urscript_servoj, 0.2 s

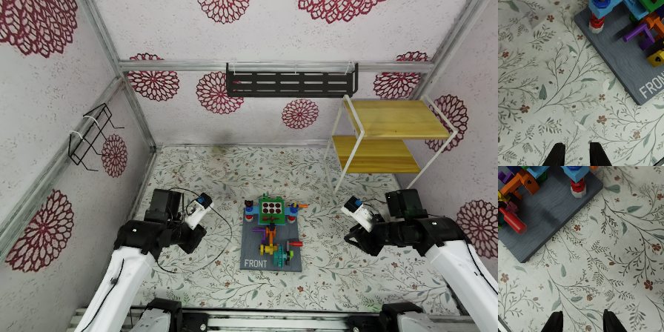R joints 5 59 51 -59 -24 -33, 218 -218 172, 33 42 -85, 70 -71 -8, 34. L joints -8 55 51 -59 15 26, 219 232 186, 42 -32 -85, -61 -79 0, 18. Camera -74 76 833, 65 2 -76, 2 -100 -1
servoj([0.0846, 1.0286, 0.8850, -1.0351, -0.4230, -0.5837]) # right
rq_move(161) # right
servoj([-0.1312, 0.9583, 0.8900, -1.0215, 0.2699, 0.4536]) # left
rq_move(205) # left

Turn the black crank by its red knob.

servoj([0.1153, 1.0075, 0.9305, -1.0364, -0.2997, -0.4924]) # right
rq_move(160) # right
rq_move(208) # left
